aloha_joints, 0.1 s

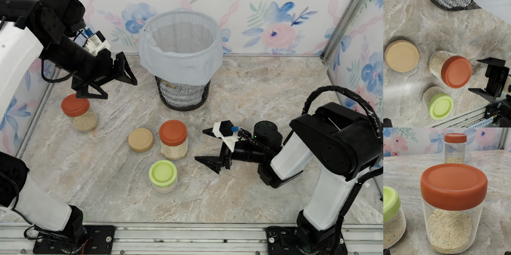R joints 28 105 18 74 -47 -9, 248 -37 82, 25 95 -16, 97 -26 -1, 93. L joints -10 90 103 -85 26 -19, 299 180 271, 18 -48 -86, 4 -87 49, 93. Camera -121 -1 714, 56 0 -83, 1 -100 0
[-0.170, 1.572, 1.790, -1.477, 0.453, -0.334, 0.99, 0.483, 1.836, 0.315, 1.293, -0.815, -0.161, 0.99]

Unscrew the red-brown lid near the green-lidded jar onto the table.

[-0.171, 1.574, 1.786, -1.476, 0.450, -0.335, 1.00, 0.494, 1.897, 0.356, 1.329, -0.850, -0.155, 1.00]
